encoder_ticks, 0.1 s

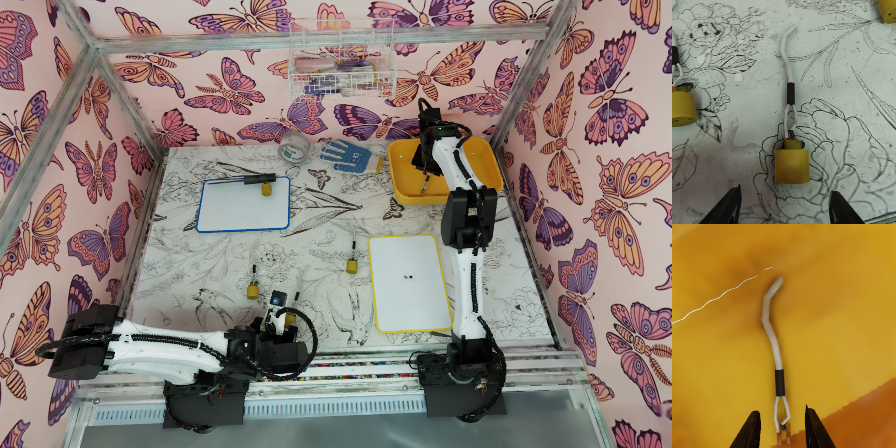R joints 2 144 134 -59 14 28, 572 -319 74, 35 -22 -91, -48 -88 3, 27. L joints -90 63 28 -42 -41 -68, 108 123 72, 64 -17 -75, -28 -96 -2, 56. Camera -150 -9 974, 51 -1 -86, -4 -100 -1
2074,3688,3577,1375,2207,2364,27,1019,2767,2370,1570,1586,1274,56

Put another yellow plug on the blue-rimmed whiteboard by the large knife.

2080,3652,3599,1338,2208,2376,28,1019,2767,2370,1570,1586,1274,56
